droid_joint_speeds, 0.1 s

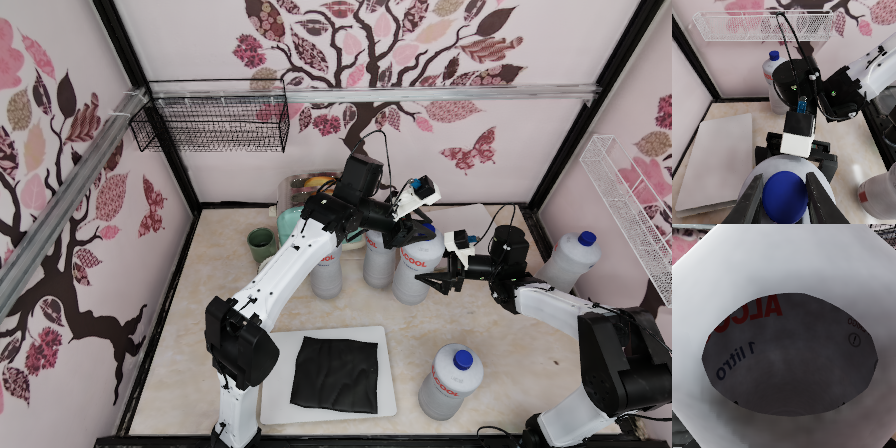R joints 8 92 48 29 -70 -17, 348 -94 235, 19 98 -8, 98 -18 4, 76. L joints -34 111 118 -42 46 29, 342 -86 360, 6 -91 -41, -100 -5 -5, 30. Camera -128 87 918, 66 1 -75, -1 -100 -2

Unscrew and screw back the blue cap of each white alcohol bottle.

[-0.01, -0.02, -0.02, -0.07, 0.02, -0.08, 0.62, -0.01, -0.11, -0.19, 0.13, -0.07, -0.06, 1.00]
